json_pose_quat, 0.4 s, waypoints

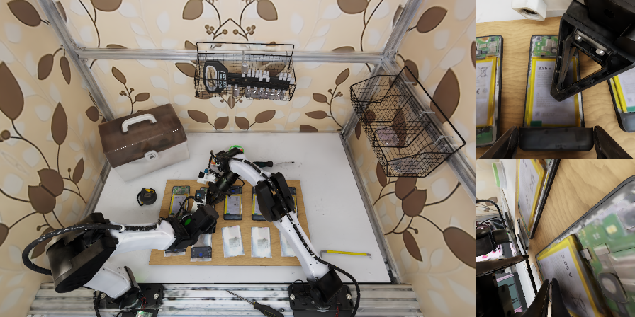R 312 82 33, -57 61 -56, 36 -42 -83, 2. L 261 94 46, 68 -7 -73, -9 -100 0, 72. Camera -123 -33 894, 61 0 -79, 0 -100 1
{"right": {"position": [0.312, 0.082, 0.033], "rotation": [0.436, -0.824, -0.315, 0.178], "gripper": 0.002}, "left": {"position": [0.261, 0.094, 0.046], "rotation": [0.020, 0.930, -0.043, 0.364], "gripper": 0.072}}

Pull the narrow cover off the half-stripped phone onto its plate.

{"right": {"position": [0.312, 0.072, 0.005], "rotation": [0.390, -0.844, -0.322, 0.180]}, "left": {"position": [0.261, 0.096, 0.052], "rotation": [0.012, 0.931, -0.042, 0.363], "gripper": 0.030}}
